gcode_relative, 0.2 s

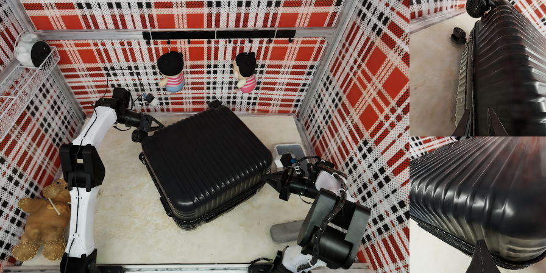R 280 -279 166, 45 83 -33, 83 -53 -18, 0. L 518 116 178, 10 -86 -50, -73 -41 55, 19. Camera -122 -67 885, 64 0 -77, -1 -100 -1

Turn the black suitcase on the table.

T2 G91 G1 X-5.0 Y-5.8 Z0.0 A-0.4 B0.7 C-0.6 S0.0
